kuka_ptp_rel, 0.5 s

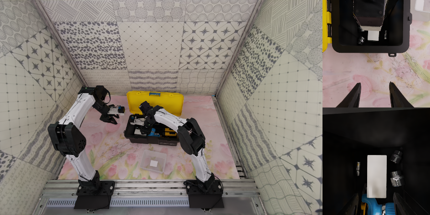R joints 43 121 100 -50 -15 -38, 327 55 98, 5 42 -91, 99 -14 -1, 53. L joints -4 108 105 -88 23 91, 339 217 198, -5 -40 -91, -100 9 1, 44. Camera -126 -63 882, 64 0 -77, -1 -100 0

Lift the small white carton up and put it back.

R: PTP_REL {A1 0.45, A2 0.78, A3 0.38, A4 1.10, A5 -0.60, A6 0.93}
R: GRIP(53.7)
L: GRIP(45.0)
